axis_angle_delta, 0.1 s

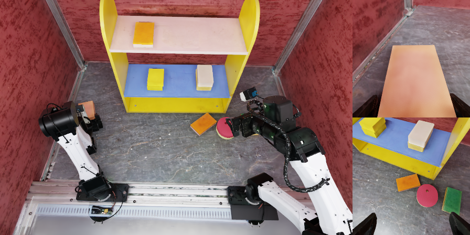R 210 -208 292, 70 33 -64, 43 -90 0, 90. L 355 453 15, 87 28 -41, 31 -95 -1, 86. Camera -191 22 923, 53 -1 -85, 2 -100 2

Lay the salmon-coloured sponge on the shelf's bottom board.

right position: 0.0 0.0 0.0; gripper: 9.1
left position: 0.2 0.1 0.1; rotation: -0.66 -0.61 0.44 0.2; gripper: 8.4
